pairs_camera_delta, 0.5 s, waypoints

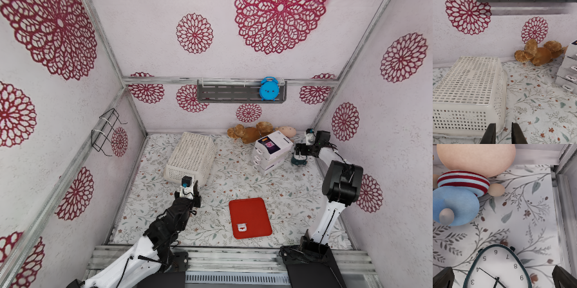R 521 30 1067, 3 -1 100, 100 1 -3, 91. L -93 167 755, 21 -60 78, 98 16 -14, 15. Camera 937, 0 -65 -76

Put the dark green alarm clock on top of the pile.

R: position x=-2 y=+12 z=+4 rotation rx=-2.5 ry=-0.8 rz=+1.2 grip=+1 | L: position x=+0 y=+0 z=+0 grip=-1
